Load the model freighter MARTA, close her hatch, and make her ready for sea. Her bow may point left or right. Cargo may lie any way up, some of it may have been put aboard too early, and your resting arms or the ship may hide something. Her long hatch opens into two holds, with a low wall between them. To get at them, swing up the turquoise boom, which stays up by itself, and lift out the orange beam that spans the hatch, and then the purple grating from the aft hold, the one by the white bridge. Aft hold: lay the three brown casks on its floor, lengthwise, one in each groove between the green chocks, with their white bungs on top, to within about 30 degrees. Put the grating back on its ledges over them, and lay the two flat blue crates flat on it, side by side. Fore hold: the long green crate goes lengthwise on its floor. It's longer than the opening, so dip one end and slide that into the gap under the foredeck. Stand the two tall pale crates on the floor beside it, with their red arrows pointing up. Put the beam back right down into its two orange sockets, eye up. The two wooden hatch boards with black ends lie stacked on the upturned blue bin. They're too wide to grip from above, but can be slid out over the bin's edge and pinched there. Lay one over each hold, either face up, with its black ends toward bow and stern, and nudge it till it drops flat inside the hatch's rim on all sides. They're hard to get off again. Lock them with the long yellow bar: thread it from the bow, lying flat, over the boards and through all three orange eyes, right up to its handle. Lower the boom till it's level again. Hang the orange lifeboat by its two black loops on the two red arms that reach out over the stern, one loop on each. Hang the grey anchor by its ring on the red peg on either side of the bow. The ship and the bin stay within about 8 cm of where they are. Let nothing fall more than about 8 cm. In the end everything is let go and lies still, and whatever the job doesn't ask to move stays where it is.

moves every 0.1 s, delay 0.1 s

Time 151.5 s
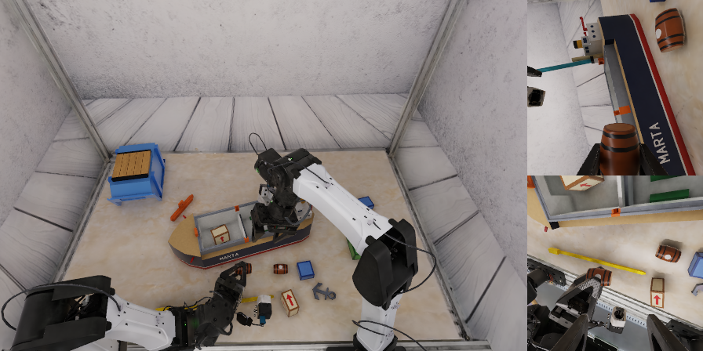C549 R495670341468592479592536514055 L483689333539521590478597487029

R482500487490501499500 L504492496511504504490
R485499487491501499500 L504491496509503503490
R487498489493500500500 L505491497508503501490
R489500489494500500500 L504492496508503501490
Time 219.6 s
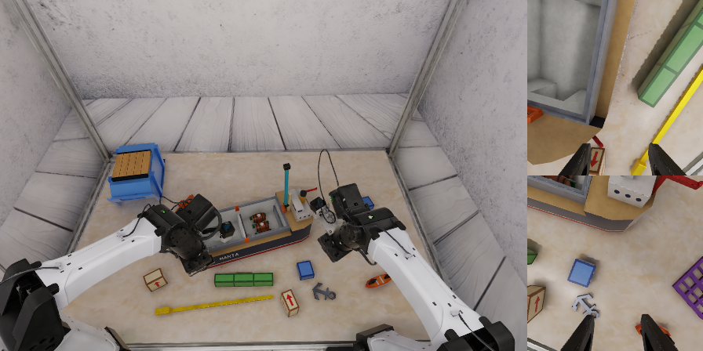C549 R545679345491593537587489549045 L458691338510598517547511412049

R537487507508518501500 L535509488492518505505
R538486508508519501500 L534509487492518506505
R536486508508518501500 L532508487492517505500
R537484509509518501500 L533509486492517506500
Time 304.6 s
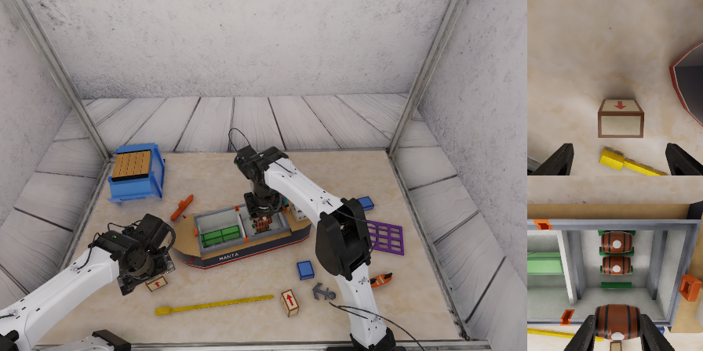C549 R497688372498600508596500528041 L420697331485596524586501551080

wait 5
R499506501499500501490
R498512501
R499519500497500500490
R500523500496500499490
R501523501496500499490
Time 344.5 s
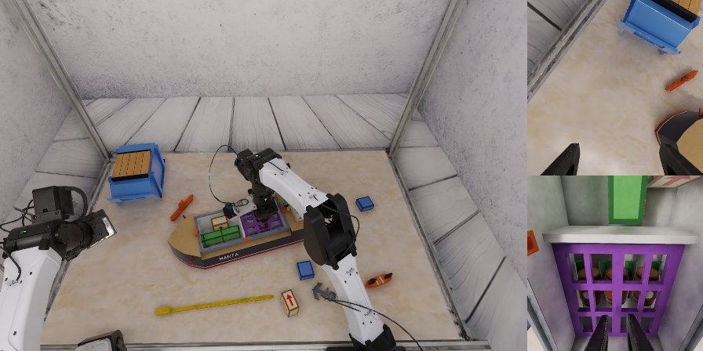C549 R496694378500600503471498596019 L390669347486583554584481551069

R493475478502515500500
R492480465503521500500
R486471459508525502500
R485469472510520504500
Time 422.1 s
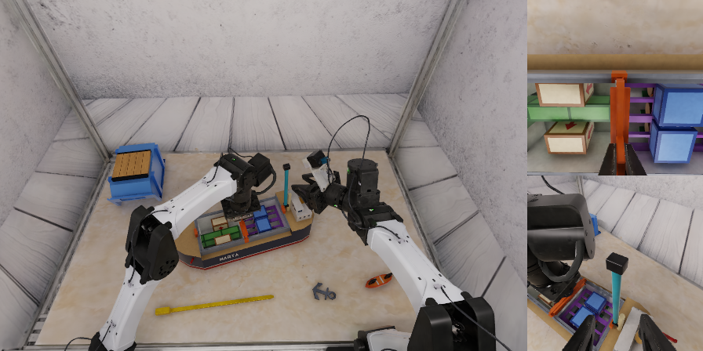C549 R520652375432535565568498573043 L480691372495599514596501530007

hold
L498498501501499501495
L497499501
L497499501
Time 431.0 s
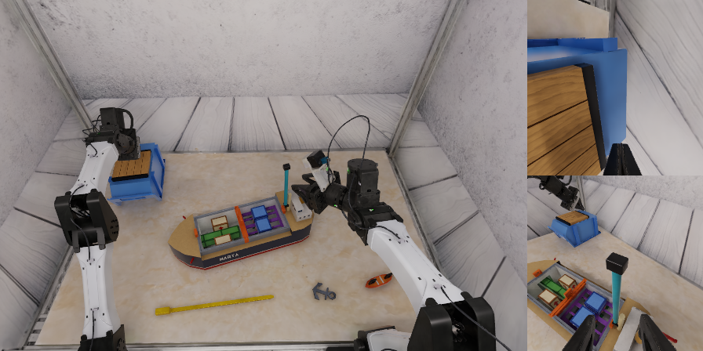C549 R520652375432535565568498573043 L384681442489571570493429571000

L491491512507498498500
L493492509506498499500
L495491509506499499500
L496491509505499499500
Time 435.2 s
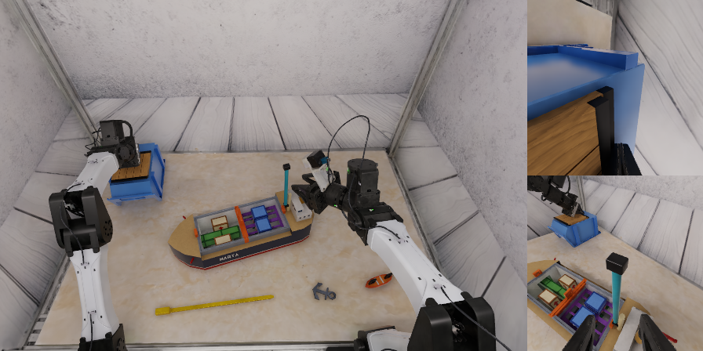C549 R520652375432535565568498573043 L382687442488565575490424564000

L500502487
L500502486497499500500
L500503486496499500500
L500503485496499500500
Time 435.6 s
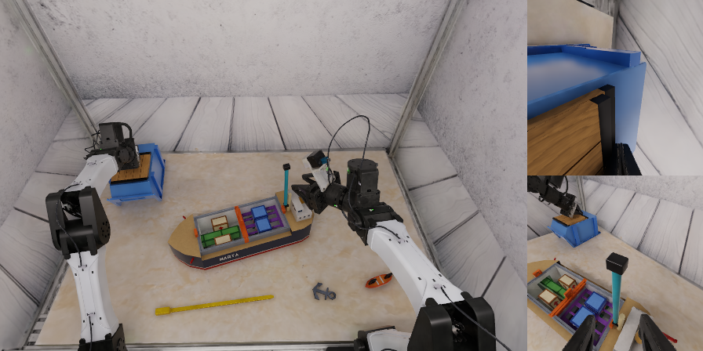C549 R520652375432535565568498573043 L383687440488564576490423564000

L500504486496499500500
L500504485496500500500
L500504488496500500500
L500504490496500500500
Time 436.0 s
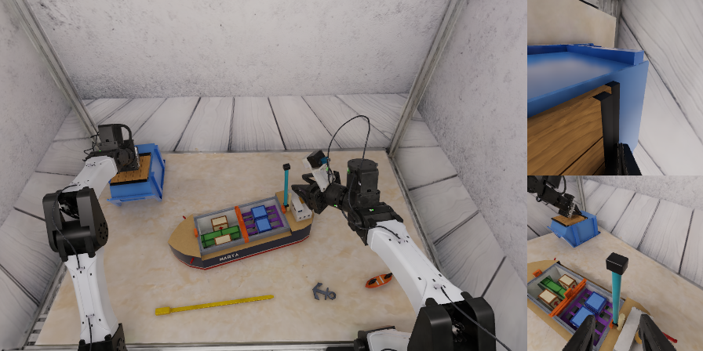C549 R520652375432535565568498573043 L383686438488564576490423564000

L501505492496500500500
L501505492496500500500
L501505492496500500500
L500505493496500500500
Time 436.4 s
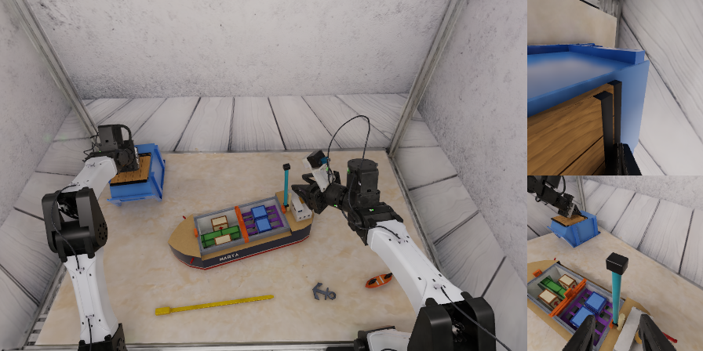C549 R520652375432535565568498573043 L383686437488564575490424564000

L501505494496500500500
L500505495497500500500
L500505496
L500505497
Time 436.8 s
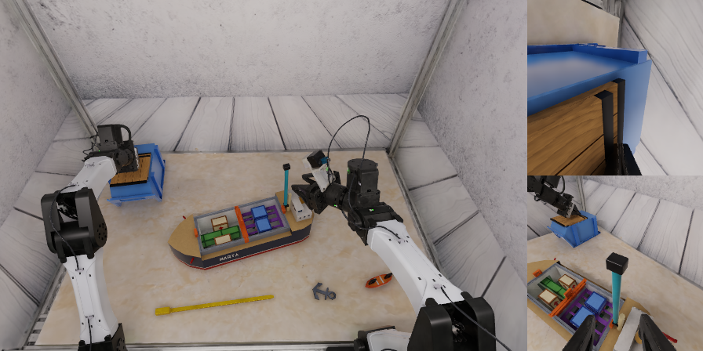C549 R520652375432535565568498573043 L383686436488566575490424565000

L500504498
L500504498
L500503499
L500503499
L500503499
L499503499
L500503499
L500503500
L500503500
L499503500
L499503500
L500503500
L500502501
L499501503
L498499505
L498498508
L499498509
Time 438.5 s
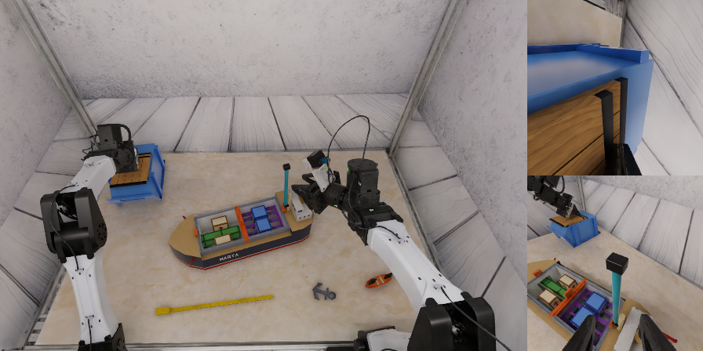C549 R520652375432535565568498573043 L383686435488568573490426567000

L499499510
L498498509
L498498509
L498499507503500501500
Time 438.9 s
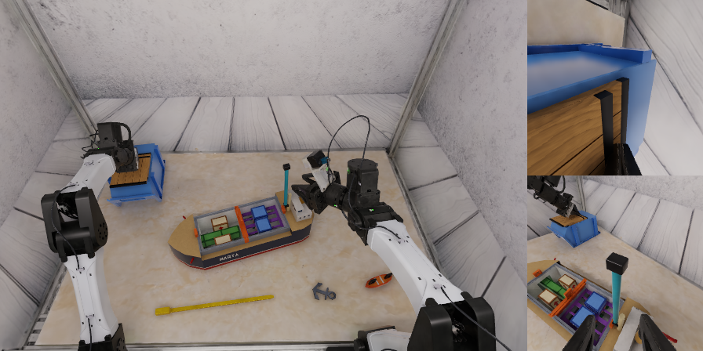C549 R520652375432535565568498573043 L383686435488569572490427568000

L499499505503500501500
L499499503503500501500
L500500500503500501500
L500500497
L500500494
L500499492
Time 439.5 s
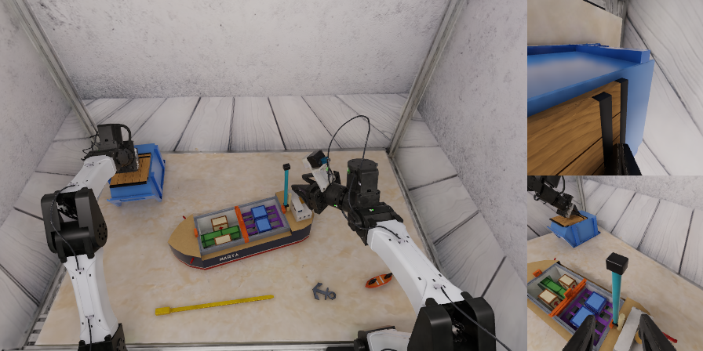C549 R520652375432535565568498573043 L383687436488566574490425565000

L501499490
L501499489
L501499489
L501500490
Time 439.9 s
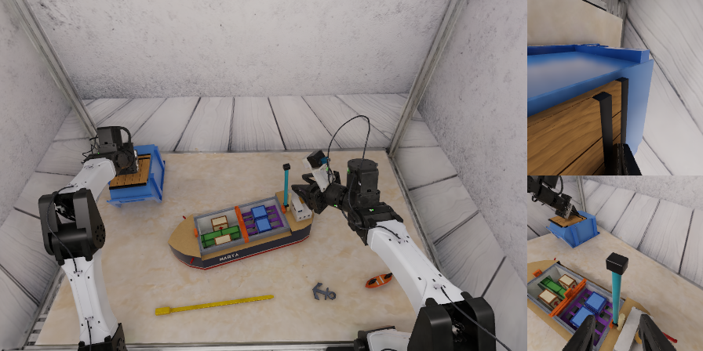C549 R520652375432535565568498573043 L383686433488566574491425565000

L502500491
L501499493
L501499495
L500499495
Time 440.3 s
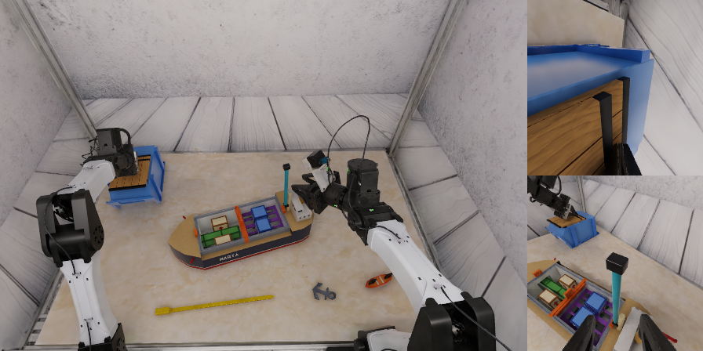C549 R520652375432535565568498573043 L384686432488566574491424565000

L501500496
L501500495
L501500496
L500500497
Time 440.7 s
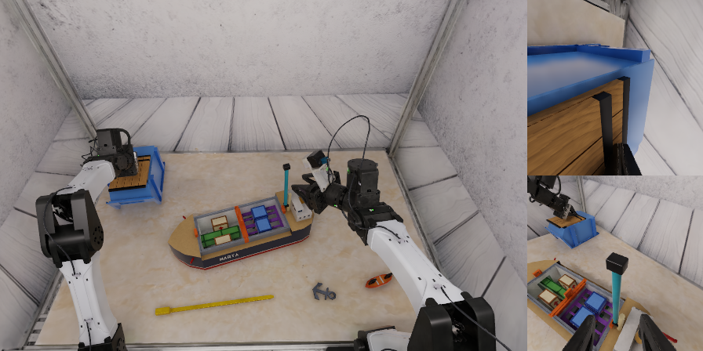C549 R520652375432535565568498573043 L384686431488566574491425565000

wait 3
L500499502
L500498504
L499496506
L499495508
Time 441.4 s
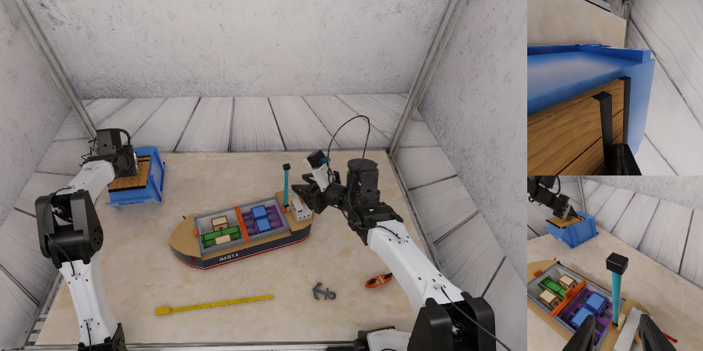C549 R520652375432535565568498573043 L384686431488567573491426566000

L498495510
L498496512
L498495513504499500500
L498496513504500500500
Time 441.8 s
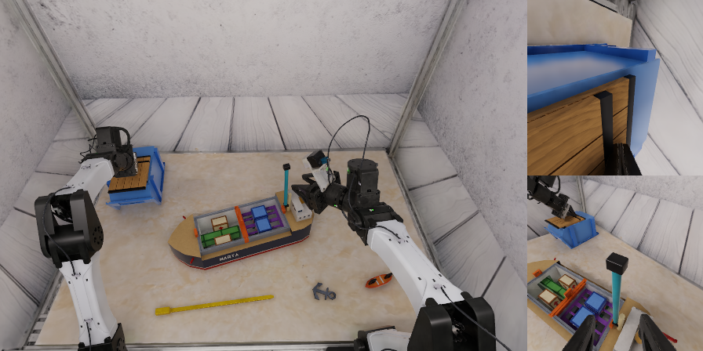C549 R520652375432535565568498573043 L384686430488570571490428569000

L498496511505500500500
L498497509505500500500
L500497507505500500500
L501498504505500500500
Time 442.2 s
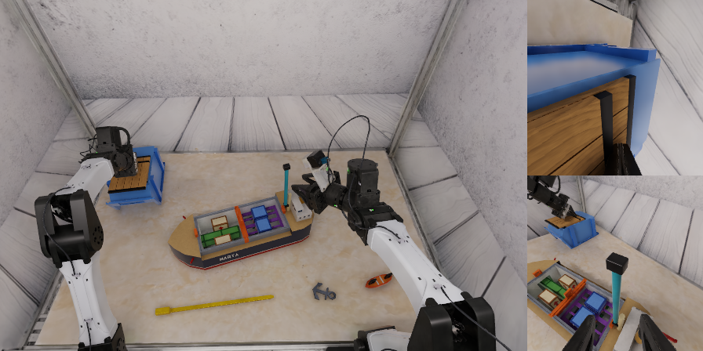C549 R520652375432535565568498573043 L384687430488569571490428568000

L501497501504500500500
L501497499503500500500
L501497497
L501497496
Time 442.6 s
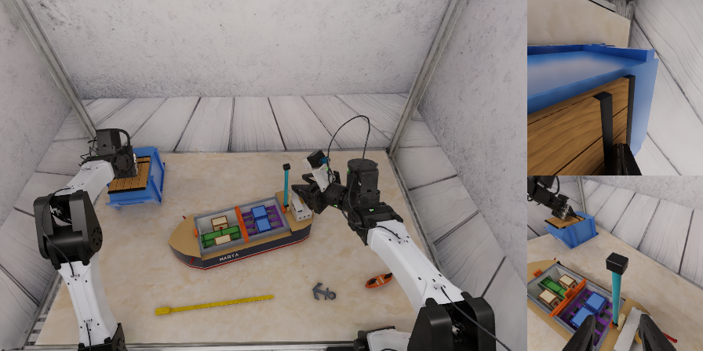C549 R520652375432535565568498573043 L384686429488568573490426567000

L501497495
L501497496
L501497496
L500497497
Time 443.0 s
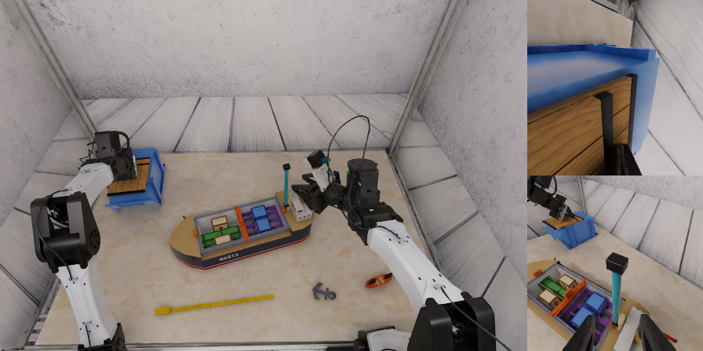C549 R520652375432535565568498573043 L384686426488568573490426567000

L500497499
L500497501
L500497503
L500497503
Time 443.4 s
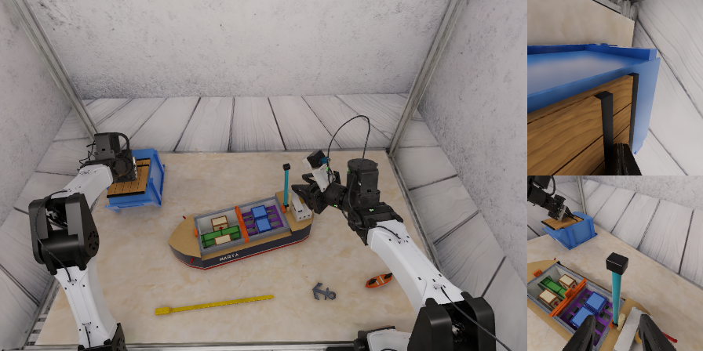C549 R520652375432535565568498573043 L385686425488567573490426567000

L500497503
L500497503
L500497503
L500498502
L501498502
L501498502
L501499502
L500499502
L500499502
L500499502
L500499502
L500498502
L500498502
L500499502
L500494505504500500500
L499489509507500500500
L498482514510500501500
L498474519514500502500
L497467523517500502500
L497462526520500503500
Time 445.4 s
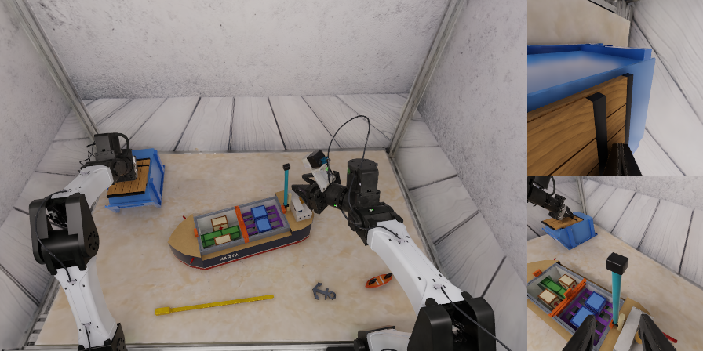C549 R520652375432535565568498573043 L384685427487564576491423563000

L497458521519500503500
L498455515519500502500
L499452508518500502500
L500445504518500502500
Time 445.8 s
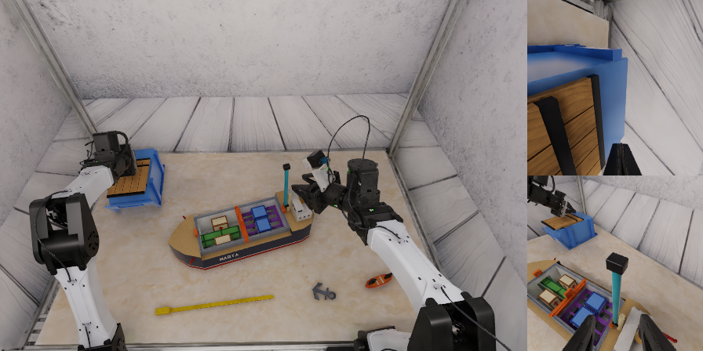C549 R520652375432535565568498573043 L384682430486557581492418556000

L505440491519500503514
L509438479520500503508
L508447481518500502505
L509453481517500502504
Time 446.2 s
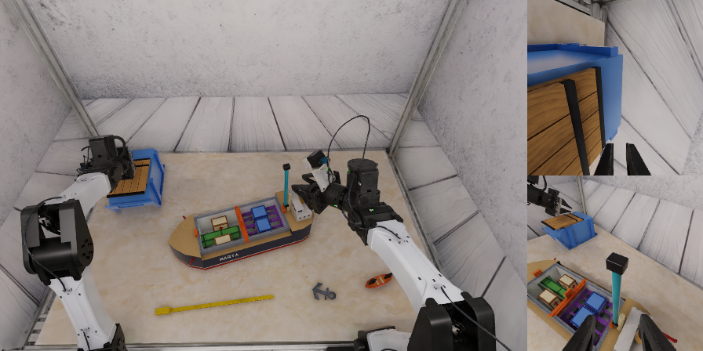C549 R520652375432535565568498573043 L385676422486552584492415551007

L511459479516501502506
L515466469514501502500
L511463481514501502500
L510462483515500502507
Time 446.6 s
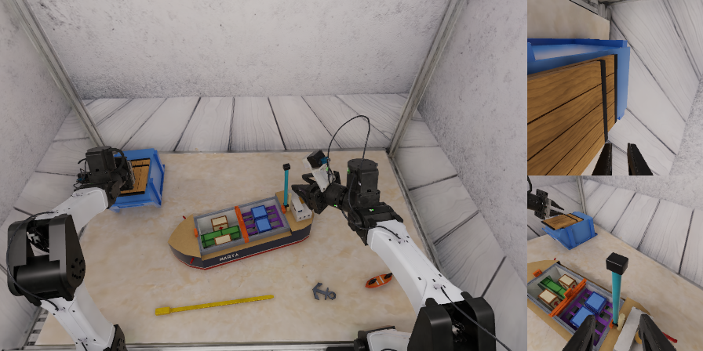C549 R520652375432535565568498573043 L389676411487550586493413549012

L509466480516500502507
L511474468514500502500
L508470480514500502500
L507466482516499502506
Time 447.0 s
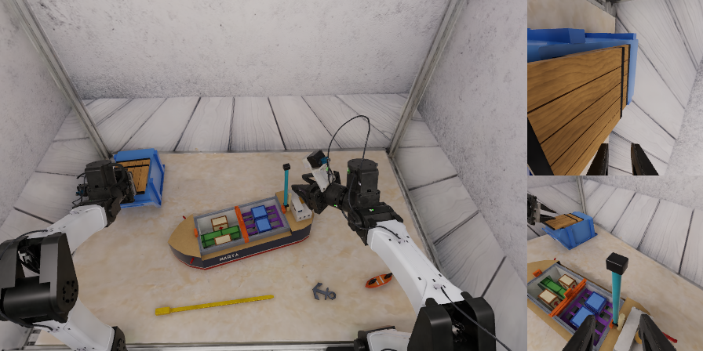C549 R520652375432535565568498573043 L392677400488548587493412547019

L507469480516499503506
L509476471515500502500
L508477473517500502500
L506476478520500502500
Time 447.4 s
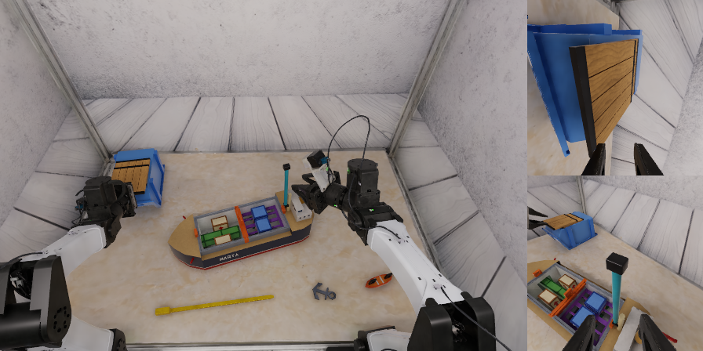C549 R520652375432535565568498573043 L395679389488544589494410544024

L504479489521500503500
L502478499522499503500
L501477507522499503500
L500479510522499503500
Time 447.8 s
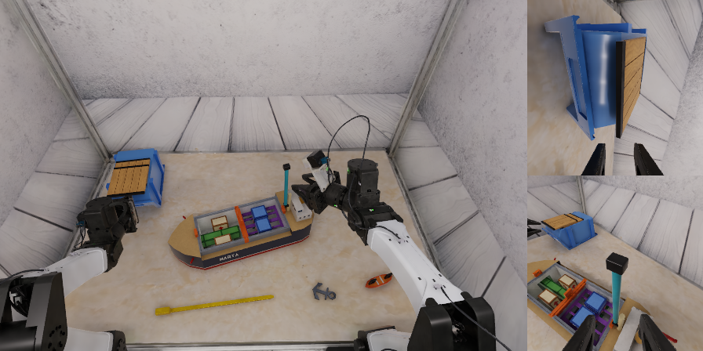C549 R520652375432535565568498573043 L396683384488536592495407536024

L500485509520499503500
L500486508519499502500
L500479508518499502500
L500476509517499502500
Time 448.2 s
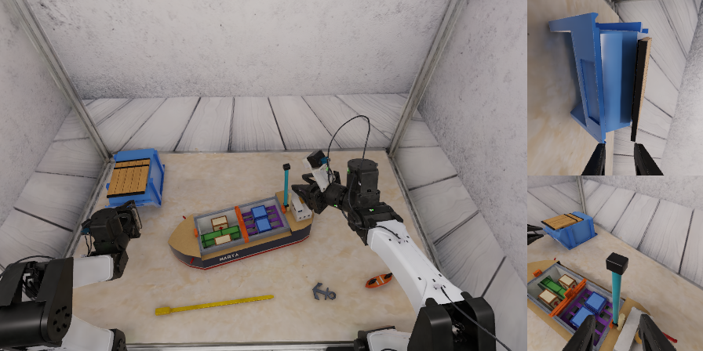C549 R520652375432535565568498573043 L396689383488531594496405531024

L500476508516499502500
L500481507513500502500
L500484506512500502500
L500483506511500502500
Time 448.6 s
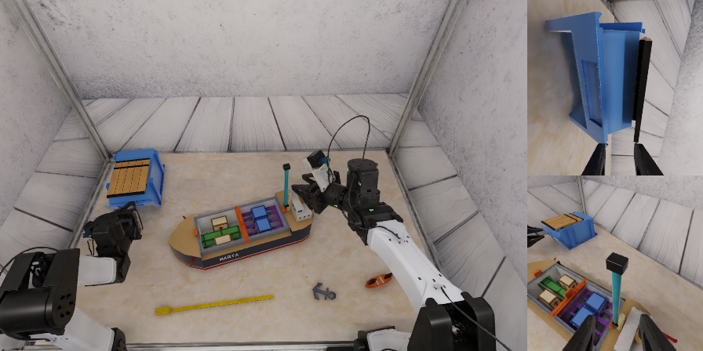C549 R520652375432535565568498573043 L396690383487527596496404526024

L500482506511500502500
L500482506511500502500
L500484506511500502500
L500484506510500502500
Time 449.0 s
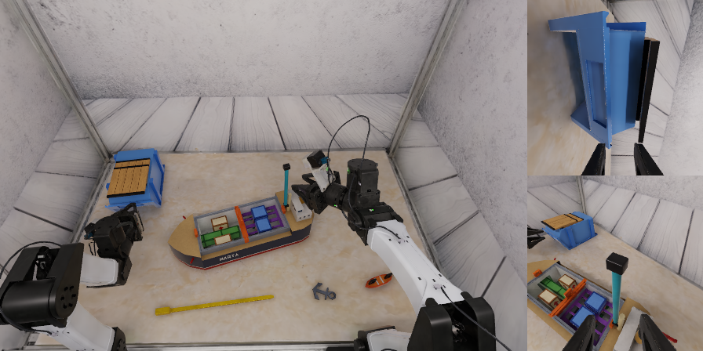C549 R520652375432535565568498573043 L396692383487525596497403525024

L500481506510500502500
L500477507510500502500
L500477507510500502500
L500479506509500502500
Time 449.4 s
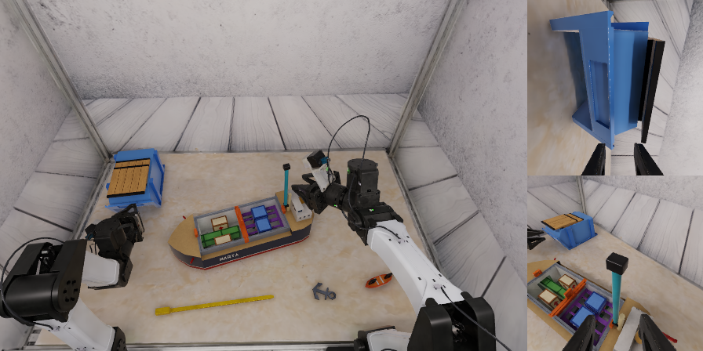C549 R520652375432535565568498573043 L396692383487524596497403523024

L500480506509500502500
L500483506507500501500
L500487505505500501500
L500490504504500501500
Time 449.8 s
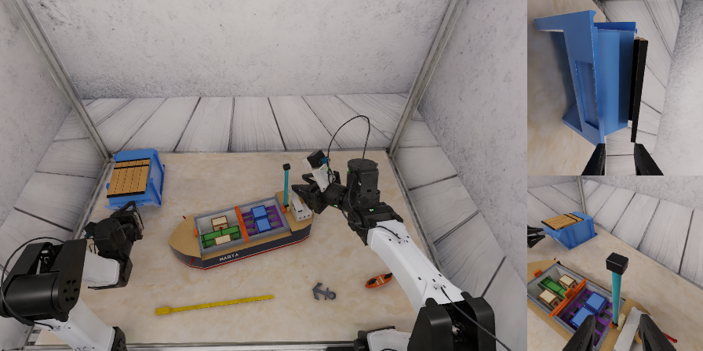C549 R520652375432535565568498573043 L396689384487519597497402519024

L500493503
L500495503
L500498502
hold
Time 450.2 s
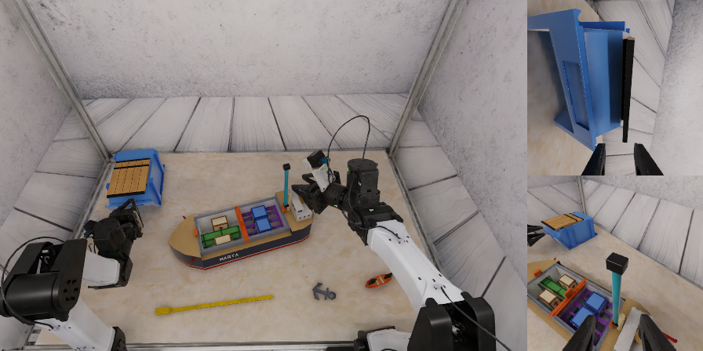C549 R520652375432535565568498573043 L396687385487516598498401515024

hold
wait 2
L499498505503500500500
L499495511507500501500
L498495514509501501500
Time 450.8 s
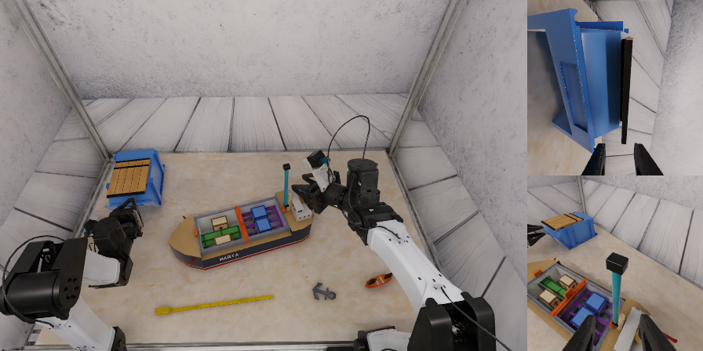C549 R520652375432535565568498573043 L396687386487515598498401515024

L497493514510501502500
L497490511510501501500
L497489508509501501500
L498490508508500501500
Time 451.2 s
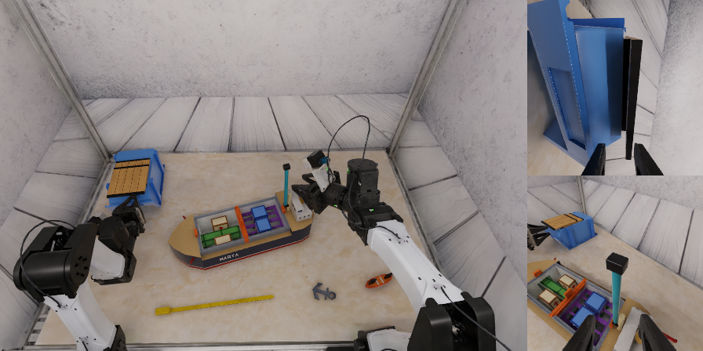C549 R520652375432535565568498573043 L396688390487508599500400508024

L498492509506501501500
L498495511505501500500
L497496511504500500500
L498498510503501500500
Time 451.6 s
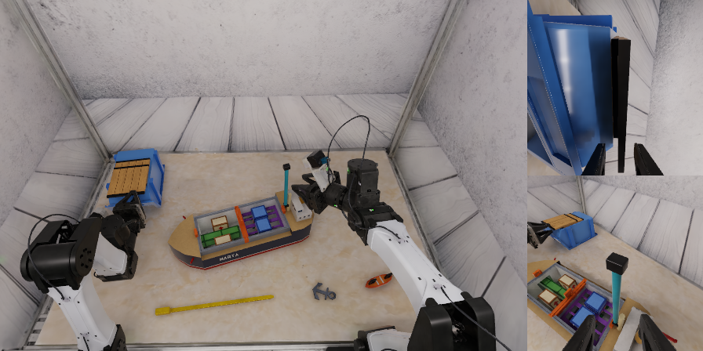C549 R520652375432535565568498573043 L396686394487503599500400503024

L498499508
L498499505
L499500503
hold
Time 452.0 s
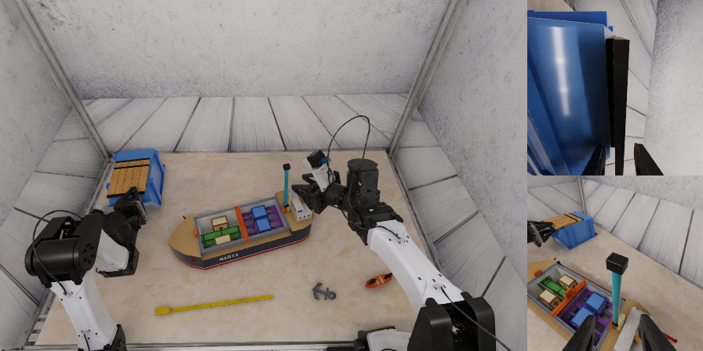C549 R520652375432535565568498573043 L395686396487501599500400501024

L499501500
L499501499501501500476
L499501499501501500476
L500501499500501500491
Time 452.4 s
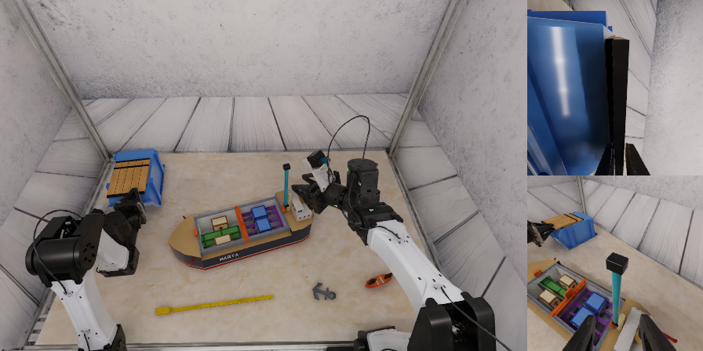C549 R520652375432535565568498573043 L395686396487501599501400501006

L499500499500501500495
L500500499500500500495
L500500499500500500495
L500497499
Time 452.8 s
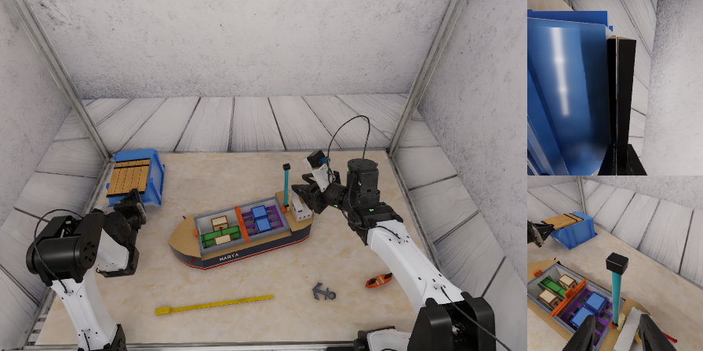C549 R520652375432535565568498573043 L395686396487501599501400501006

L500495499
L500491499499500500495
L500487499
L500482497495500499495
L500479495492500499495
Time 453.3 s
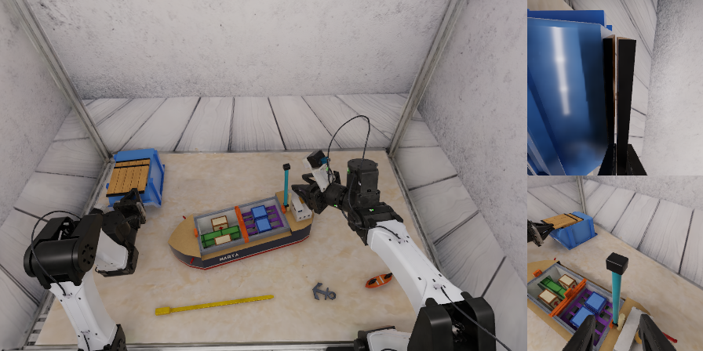C549 R520652375432535565568498573043 L395684396488502599500400502006

L500483495492500499495
L499492496493500499495
L499504499494499499495
L499506500495499499495
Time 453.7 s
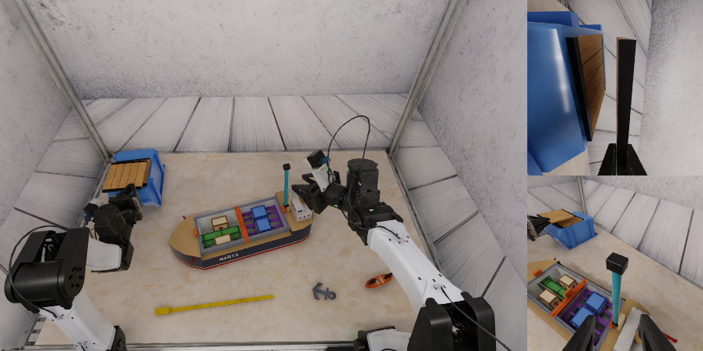C549 R520652375432535565568498573043 L396680395488508599500400508006

L499499501
L499495501
L499493501
L499491501
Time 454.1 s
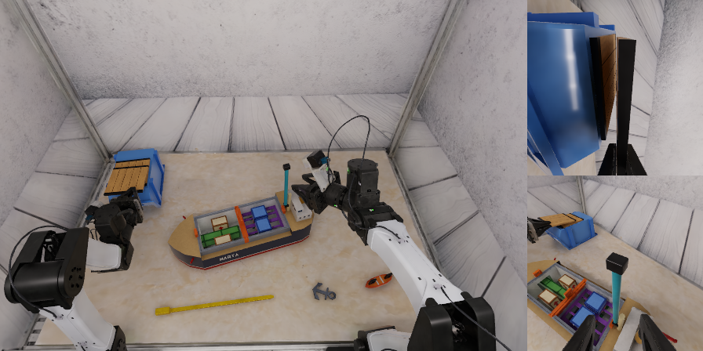C549 R520652375432535565568498573043 L396682394488512599499401512006

L499490501
L499492501
L499496501
hold
